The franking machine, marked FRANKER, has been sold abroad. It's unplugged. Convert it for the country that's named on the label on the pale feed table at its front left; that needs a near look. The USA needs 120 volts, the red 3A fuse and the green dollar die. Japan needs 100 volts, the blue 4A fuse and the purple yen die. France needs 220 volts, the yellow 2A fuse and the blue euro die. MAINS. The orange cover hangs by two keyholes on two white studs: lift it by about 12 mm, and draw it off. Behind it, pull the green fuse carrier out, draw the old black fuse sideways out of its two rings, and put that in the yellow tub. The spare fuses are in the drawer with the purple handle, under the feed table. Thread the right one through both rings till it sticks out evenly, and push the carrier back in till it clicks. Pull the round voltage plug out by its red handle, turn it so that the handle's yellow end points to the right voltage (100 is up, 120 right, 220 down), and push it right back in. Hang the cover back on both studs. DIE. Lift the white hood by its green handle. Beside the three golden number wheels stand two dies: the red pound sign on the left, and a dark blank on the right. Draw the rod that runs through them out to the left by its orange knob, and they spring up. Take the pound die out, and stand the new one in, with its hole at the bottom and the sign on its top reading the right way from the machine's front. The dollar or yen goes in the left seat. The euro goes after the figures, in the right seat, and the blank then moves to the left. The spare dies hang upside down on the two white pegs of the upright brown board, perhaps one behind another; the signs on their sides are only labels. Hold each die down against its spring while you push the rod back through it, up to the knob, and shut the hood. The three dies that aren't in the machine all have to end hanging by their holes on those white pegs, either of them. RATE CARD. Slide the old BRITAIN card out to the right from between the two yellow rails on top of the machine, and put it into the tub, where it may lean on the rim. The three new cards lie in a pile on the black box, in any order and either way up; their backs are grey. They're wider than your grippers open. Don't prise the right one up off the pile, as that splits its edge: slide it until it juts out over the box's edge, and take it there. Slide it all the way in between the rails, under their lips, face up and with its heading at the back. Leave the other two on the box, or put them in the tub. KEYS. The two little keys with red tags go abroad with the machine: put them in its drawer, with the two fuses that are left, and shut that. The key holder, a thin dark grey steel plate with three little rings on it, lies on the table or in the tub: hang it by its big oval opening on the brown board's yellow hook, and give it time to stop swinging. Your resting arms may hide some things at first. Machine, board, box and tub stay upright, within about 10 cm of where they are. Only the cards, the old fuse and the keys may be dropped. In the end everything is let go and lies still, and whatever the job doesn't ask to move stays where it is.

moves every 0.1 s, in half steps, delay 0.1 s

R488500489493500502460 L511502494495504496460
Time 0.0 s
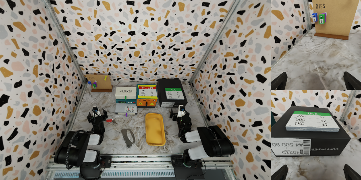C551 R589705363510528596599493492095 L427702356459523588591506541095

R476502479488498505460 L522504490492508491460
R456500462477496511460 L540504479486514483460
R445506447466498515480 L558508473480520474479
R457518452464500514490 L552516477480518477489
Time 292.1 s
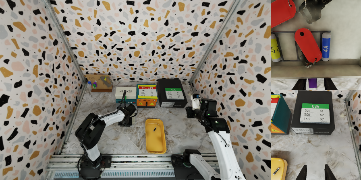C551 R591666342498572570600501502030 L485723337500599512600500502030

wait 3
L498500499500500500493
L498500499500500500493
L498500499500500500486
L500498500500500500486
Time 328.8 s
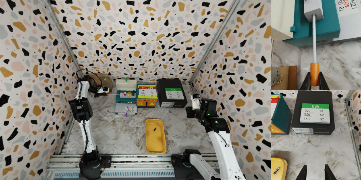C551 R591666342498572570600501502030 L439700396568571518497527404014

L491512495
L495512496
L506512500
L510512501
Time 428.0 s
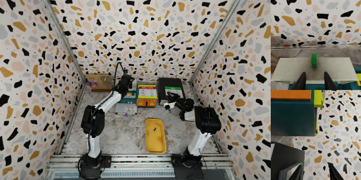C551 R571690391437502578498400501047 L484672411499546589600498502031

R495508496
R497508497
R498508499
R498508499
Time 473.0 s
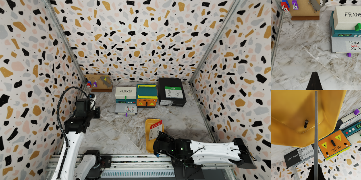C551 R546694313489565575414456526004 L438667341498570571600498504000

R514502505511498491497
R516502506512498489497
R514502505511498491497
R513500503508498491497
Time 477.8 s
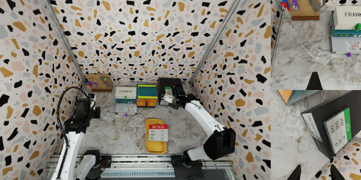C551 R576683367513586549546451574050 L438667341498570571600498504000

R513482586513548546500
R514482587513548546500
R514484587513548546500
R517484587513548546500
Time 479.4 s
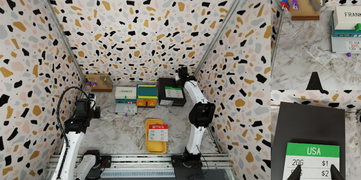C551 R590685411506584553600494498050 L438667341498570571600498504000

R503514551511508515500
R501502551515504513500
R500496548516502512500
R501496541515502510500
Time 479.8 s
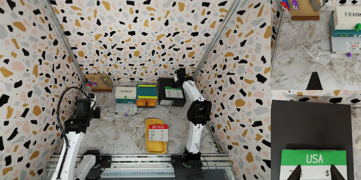C551 R590691415506586551600496495050 L438667341498570571600498504000

R503498542515502510500
R503498542513502509500
R503498542513502509500
R501496541513502509500
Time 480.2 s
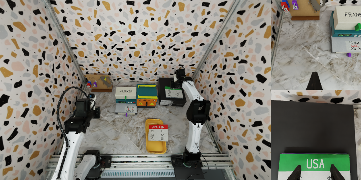C551 R590694417505586551600497495050 L438667341498570571600498504000

R502492537513500509500
R504486532515500508500
R503482530516500509500
R503482530516500509500
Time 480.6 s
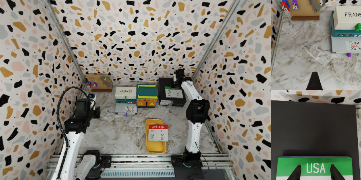C551 R590695418505585552600497494050 L438667341498570571600498504000

R503484527513500509500
R502486523511500509500
R503488518509502508500
R501490514508502507500
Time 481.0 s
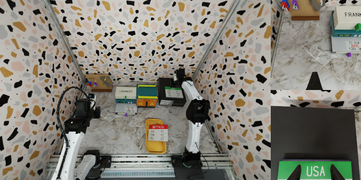C551 R591694420504584554600499494050 L438667341498570571600498504000

R498492511506500502500
R496496507
R499498504
hold
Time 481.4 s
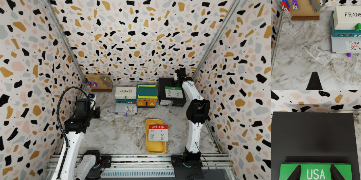C551 R591693421502582557600501494050 L438667341498570571600498504000

hold
hold
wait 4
R500506506
R502512515500502500500
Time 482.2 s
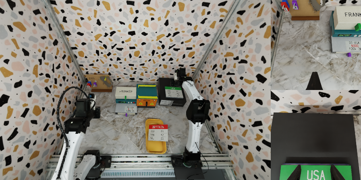C551 R591693422502582557600501494050 L438667341498570571600498504000

R503524530503502500500
R505534536
R507536535503502500500
R508528531506502500500
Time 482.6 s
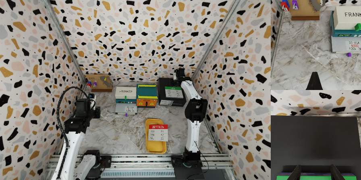C551 R591697426502582558600501494050 L438667341498570571600498504000

R507520517
R506512511506502500500
R506518502
R507528495
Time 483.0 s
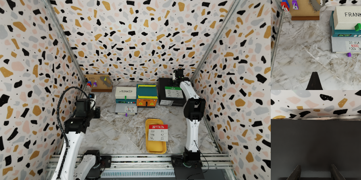C551 R591700430502580560600501494050 L438667341498570571600498504000

R506532490
R505520491
R506518490
R506524481
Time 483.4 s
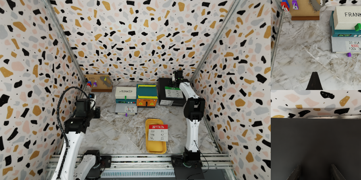C551 R591703430502579561600502494050 L438667341498570571600498504000

R506524478494502500500
R505522476493502499500
R505522476490502499500
R505522476490502499500
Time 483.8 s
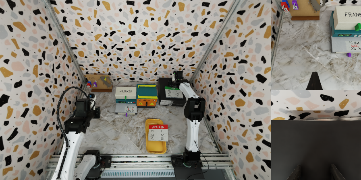C551 R591703431502577563600502494050 L438667341498570571600498504000

R505524470490502499500
R505522464490502499500
R503522454487502499500
R502524443484502500500
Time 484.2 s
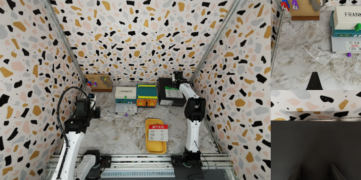C551 R591703431502576565600502494050 L438667341498570571600498504000

R501522435484502500500
R500524433484502500500
R500522433486502501500
R498524435486502501500
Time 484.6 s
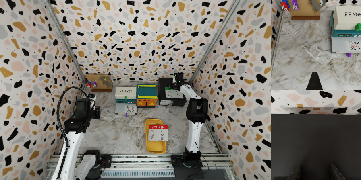C551 R591703426502576565600502494050 L438667341498570571600498504000

R497524434484502500500
R497526434484500500500
R496528444483500501500
R498528453482500500500
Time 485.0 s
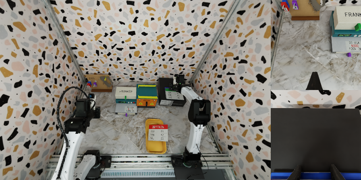C551 R591702421502575566600502494050 L438667341498570571600498504000

R497530460482500500500
R497530460482500500500
R497530460482500500500
R497530460482500500500
R498522466482500500500
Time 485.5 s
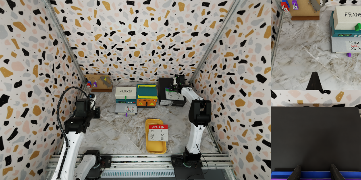C551 R591702420502575566600502494050 L438667341498570571600498504000

R498514472484500500500
R499498483484500500500
R501484490487500499500
R501472490487500499500
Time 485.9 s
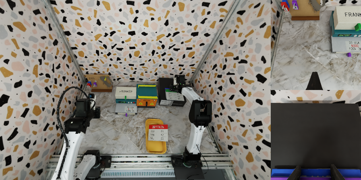C551 R591702418503578562600502493050 L438667341498570571600498504000

R500460500
R498450490497500500500
R497442482500500500500
R498444490
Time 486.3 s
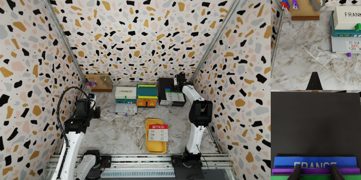C551 R591700413502584555600502493050 L438667341498570571600498504000

R498446496508500499500
R498448509513500501500
R500450516516500500500
R500450518516500500500
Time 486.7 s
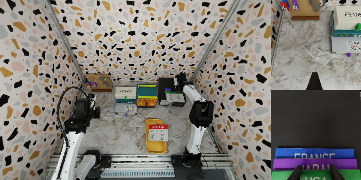C551 R591699410502586551600501493050 L438667341498570571600498504000

R500450518516500500500
R500452521516500500500
R500454521516500500500
R500464521514500499500
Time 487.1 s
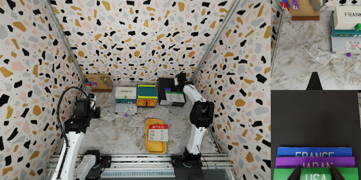C551 R591697410502585552600501493050 L438667341498570571600498504000

R500474518511500499500
R501486514508500499500
R499494510
R500498506
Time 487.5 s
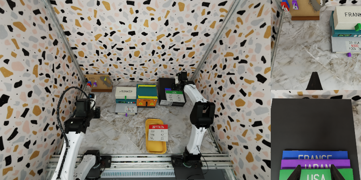C551 R591694412502583556600502493050 L438667341498570571600498504000

hold
hold
hold
hold
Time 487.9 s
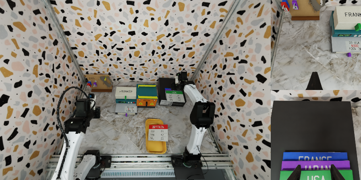C551 R591693412503582557600502493050 L438667341498570571600498504000

R502514501
R503526503
R503538503
R503552500
R501560493493498499500
R501560490492498501500
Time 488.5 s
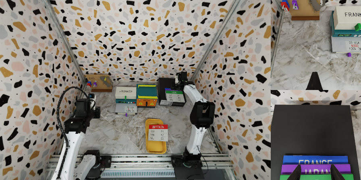C551 R591694414503580560600502493050 L438667341498570571600498504000

R498558487492498501500
R499558486492498501500
R499556483490498499500
R500552482493498499500
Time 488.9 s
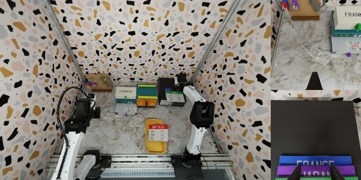C551 R591697413503580559600502493050 L438667341498570571600498504000

R500542484493498499500
R501536487493500499500
R501524490
R499524492
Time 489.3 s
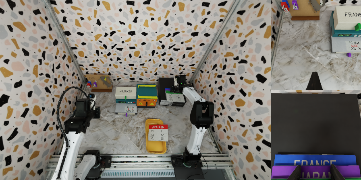C551 R591700413503581559600502493050 L438667341498570571600498504000

R499524486494498500500
R499524480494498500500
R498524472493498499500
R498522463493498499500
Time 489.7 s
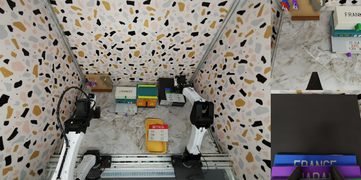C551 R591701412503580559600502493050 L438667341498570571600498504000

R497522455492498501500
R497522452492500501500
R497524460490500499500
R498526472490500499500
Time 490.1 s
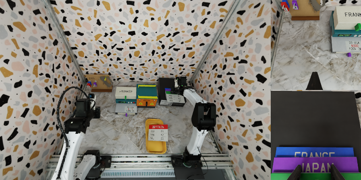C551 R591700409503580560600502493050 L438667341498570571600498504000

R500528479490500499500
R500528479490500499500
R500528479490500499500
R500528479490500499500
R500522484489500501500
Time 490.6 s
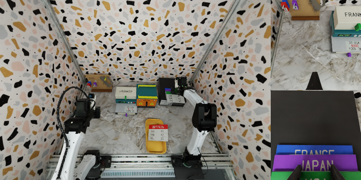C551 R591700408503579561600502493050 L438667341498570571600498504000

R501514487489500501500
R501500496489500501500
R502484501489500501500
R500468497492498501500
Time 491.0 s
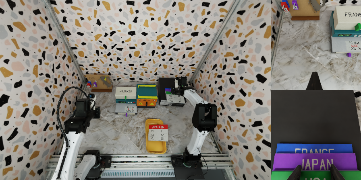C551 R591699407503580559600502493050 L438667341498570571600498504000

R498456496
R498474493
R498478496
R499474504
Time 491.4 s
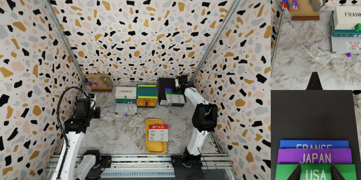C551 R591697405503583555600502493050 L438667341498570571600498504000

R499472510
R499470513506500500500
R498468514508500499500
R499472513508500499500
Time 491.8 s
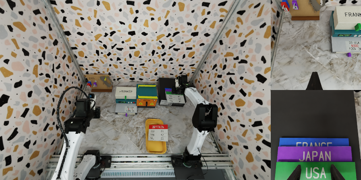C551 R591696405503584555600502493050 L438667341498570571600498504000

R499486507
R500492506
R499492504
R500492506
R499494504
R500494506
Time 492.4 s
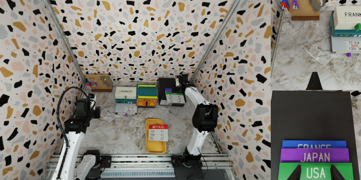C551 R591694406503583556600502493050 L438667341498570571600498504000

R500496503
hold
hold
hold
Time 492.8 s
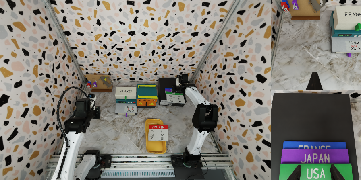C551 R591693406503582557600502493050 L438667341498570571600498504000

hold
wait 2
R504496490501494498500
R509490481505488497500
R515480465511476494500
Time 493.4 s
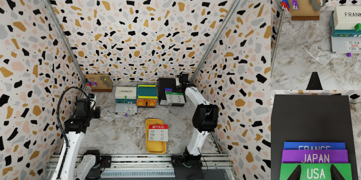C551 R591692406502581558600501494050 L438667341498570571600498504000

R522478450515468492500
R529482448519462490500
R525484453523458489500
R517492465523456486500
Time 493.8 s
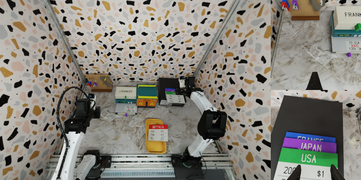C551 R595686398498576565600497506050 L438667341498570571600498504000

R512500471524454484500
R510506477526454483500
R510510474527454481500
R508508475528456480500
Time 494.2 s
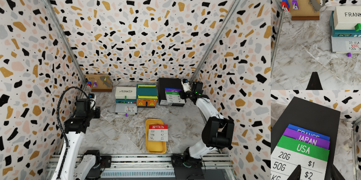C551 R600685391491568573596488523050 L438667341498570571600498504000

R507506477530458478500
R504504477531458477500
R505506476531460477500
R504510474531462474500
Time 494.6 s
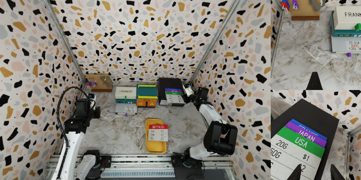C551 R604685387485558580589473536050 L438667341498570571600498504000

R502510473531462474500
R500512473532462472500
R501512472532464472500
R499514470532466469500
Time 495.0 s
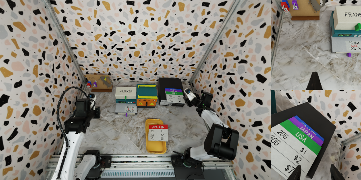C551 R606685382480548585578456543050 L438667341498570571600498504000

R498514469532466469500
R495514469532468469500
R495516469532468469500
R494520468532470467500
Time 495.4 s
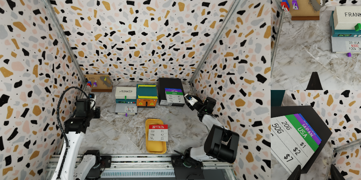C551 R609687378476538589565438544050 L438667341498570571600498504000

R492520467532470467500
R491524468530472465500
R491526468530472465500
R489534470529474467500
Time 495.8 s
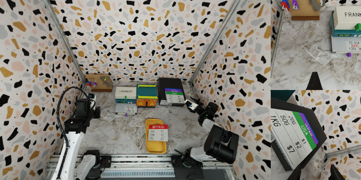C551 R610687374472528592547421539050 L438667341498570571600498504000

R490546472526474467500
R489558477526476467500
R489560480526478467500
R489558482525480469500
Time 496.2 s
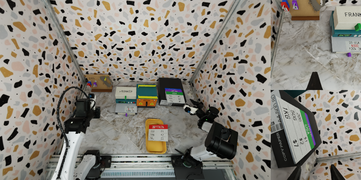C551 R610691371467519592528409529050 L438667341498570571600498504000

R489550485523482470500
R489542488521484473500
R491536486512488484500
R491538486508490488500
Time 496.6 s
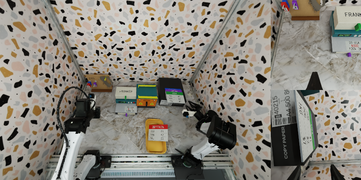C551 R610695371463513592512402518050 L438667341498570571600498504000

R492542485506492490500
R490552484504492490500
R490556484502492491500
R492550485502492491500
